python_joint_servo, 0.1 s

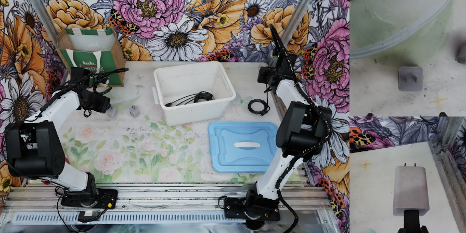R joints -11 111 86 -10 -4 -3, 551 -392 176, 82 -8 -57, -10 -100 0, 12. L joints 7 86 60 -35 8 20, 360 321 118, 49 -9 -87, -26 -97 -4, 55. Camera -162 -7 844, 55 2 -83, 6 -100 2
right.servo_j([-0.195, 1.938, 1.493, -0.175, -0.074, -0.050])
right.gripper.move(0.012)
left.servo_j([0.118, 1.498, 1.040, -0.614, 0.141, 0.340])
left.gripper.move(0.055)

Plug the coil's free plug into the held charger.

right.servo_j([-0.179, 2.054, 1.568, -0.116, -0.078, -0.044])
right.gripper.move(0.000)
left.gripper.move(0.056)
